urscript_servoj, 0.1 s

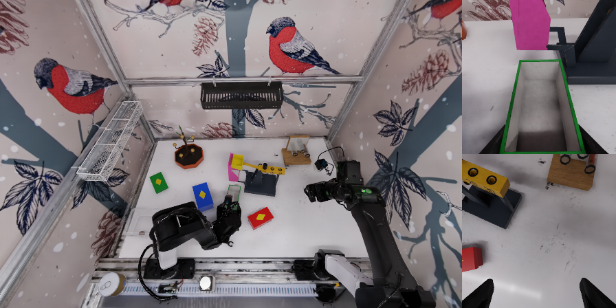R joints -5 58 60 -59 -11 -17, 257 -294 217, 55 14 -82, 26 -96 1, 84. L joints -62 106 24 49 -46 -28, 267 53 43, 91 -18 -38, -18 -98 3, 61. Camera -121 34 899, 64 2 -77, 1 -100 -2
servoj([-0.0806, 1.0156, 1.0533, -1.0354, -0.1834, -0.2998]) # right
rq_move(16) # right
servoj([-1.0880, 1.8557, 0.4204, 0.8492, -0.8033, -0.4836]) # left
rq_move(83) # left

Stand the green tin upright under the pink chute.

servoj([-0.0806, 1.0155, 1.0533, -1.0375, -0.1834, -0.2998]) # right
rq_move(14) # right
servoj([-1.0876, 1.8757, 0.4116, 0.8525, -0.8293, -0.4755]) # left
rq_move(112) # left
